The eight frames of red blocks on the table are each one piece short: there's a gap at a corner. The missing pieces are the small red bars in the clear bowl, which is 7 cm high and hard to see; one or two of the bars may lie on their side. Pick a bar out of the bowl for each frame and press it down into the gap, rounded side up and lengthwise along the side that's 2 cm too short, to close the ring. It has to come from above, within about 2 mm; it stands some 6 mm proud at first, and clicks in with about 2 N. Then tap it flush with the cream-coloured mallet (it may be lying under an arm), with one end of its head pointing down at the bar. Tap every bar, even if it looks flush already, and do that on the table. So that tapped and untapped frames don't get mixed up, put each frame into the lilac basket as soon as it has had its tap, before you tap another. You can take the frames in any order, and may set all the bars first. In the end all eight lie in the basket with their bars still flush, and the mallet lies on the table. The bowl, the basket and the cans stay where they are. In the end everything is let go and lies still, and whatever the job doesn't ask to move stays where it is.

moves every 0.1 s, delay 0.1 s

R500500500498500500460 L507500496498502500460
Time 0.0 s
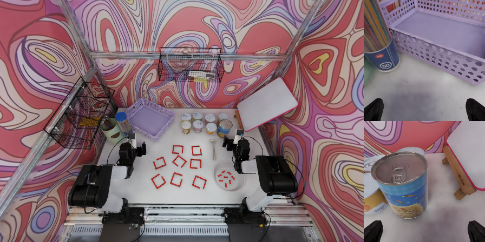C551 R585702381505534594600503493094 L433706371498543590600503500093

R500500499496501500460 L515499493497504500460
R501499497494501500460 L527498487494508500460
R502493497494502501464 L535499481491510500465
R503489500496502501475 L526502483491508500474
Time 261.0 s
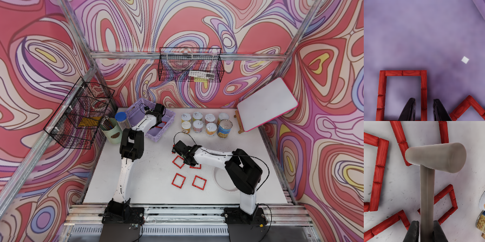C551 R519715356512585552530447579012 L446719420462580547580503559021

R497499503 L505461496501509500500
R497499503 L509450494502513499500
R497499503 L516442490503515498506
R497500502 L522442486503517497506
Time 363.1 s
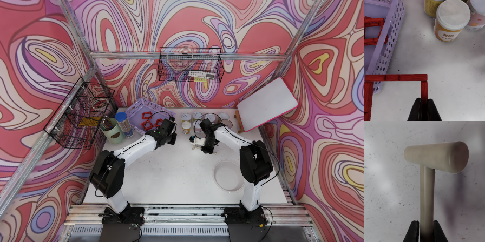C551 R540711359491599504534499594012 L486694376516579559596502472007

R485499484500485501490 L488483539506501496494
R488499485499488501490 L489483532506501496494
R484499479499487501490 L490482532506501496494
R482498474499486501490 L490482534506502496494
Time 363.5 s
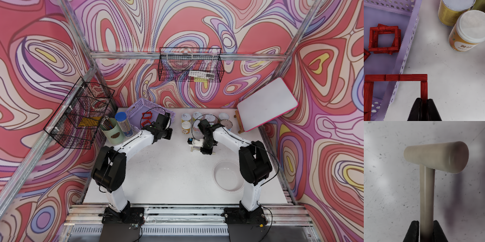C551 R537711358491599504523498597012 L479694385515579560596502473007

R478498469499484501490 L487482541506501496494
R482495475500488502490 L489484532506501497494
R483492477501489503490 L489485531506501497494
R482492476501489503490 L489485532506502497494
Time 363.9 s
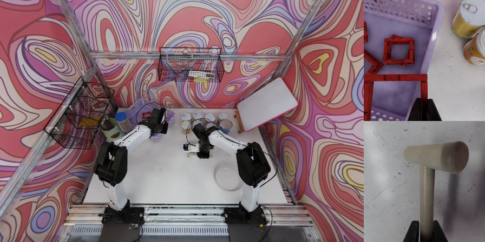C551 R532712351492600501510500599012 L473694394514578561597502476007

R479493472500487503490 L486485541507501496494
R482493476500489503490 L488485533506500497494
R483494476500489503490 L487487532506500497494
R483495476500488503490 L489487533506501497494
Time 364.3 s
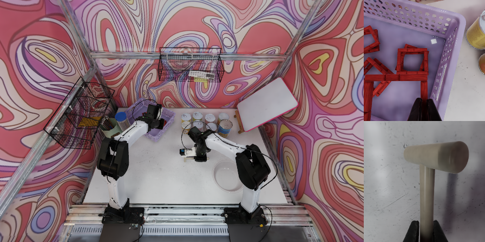C551 R527712346492600500499500600012 L466695403513577562598501478007

R480495472500486503490 L485488540507501497494
R483495476500488503490 L488488531506501497494
R487496480500488503490 L486491531506500498494
R490496483500489503490 L487490533507501497494
